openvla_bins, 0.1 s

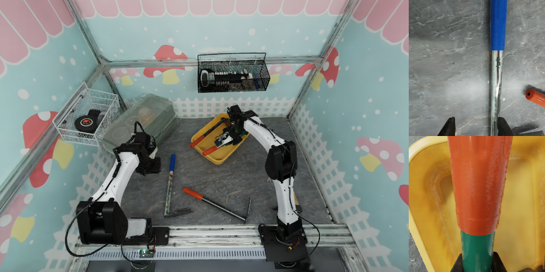R 121 37 948, -32 51 80, -54 -79 28, 21. L -238 168 817, 11 48 87, 99 -8 -8, 39. Camera 882, 0 -62 -78

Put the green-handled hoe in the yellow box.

129 132 132 126 128 127 0 128 128 128 128 128 128 107
